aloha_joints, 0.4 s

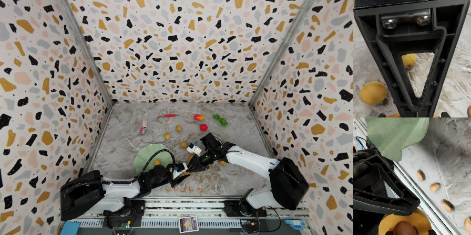R joints 39 83 49 -32 -51 31, 151 -20 121, -27 76 -59, 19 -56 -81, 28. L joints -62 71 12 39 3 7, 147 0 111, 39 -86 -31, -92 -38 -10, 45. Camera -137 54 876, 65 -1 -76, 0 -100 1
[-1.087, 1.232, 0.214, 0.686, 0.058, 0.118, 0.49, 0.675, 1.457, 0.849, -0.550, -0.886, 0.547, 0.30]

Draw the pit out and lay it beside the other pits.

[-1.090, 1.208, 0.262, 0.650, 0.058, 0.122, 0.47, 0.683, 1.461, 0.845, -0.513, -0.892, 0.559, 0.31]
